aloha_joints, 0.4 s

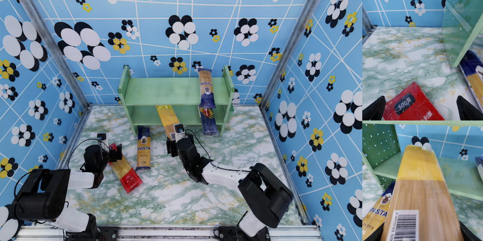R joints 45 92 46 26 24 9, 372 -31 180, 90 32 -31, 33 -94 -1, 75. L joints 0 89 21 43 -1 -1, 381 301 84, 90 0 -43, 1 -100 2, 93. Camera -115 -54 886, 64 0 -77, 0 -100 0
[-0.003, 1.551, 0.364, 0.753, -0.011, -0.026, 1.00, 0.790, 1.598, 0.795, 0.461, 0.413, 0.151, 0.81]

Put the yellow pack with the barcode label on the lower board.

[-0.003, 1.551, 0.364, 0.753, -0.011, -0.026, 1.00, 0.660, 1.856, 1.156, 0.468, 0.460, 0.184, 0.38]
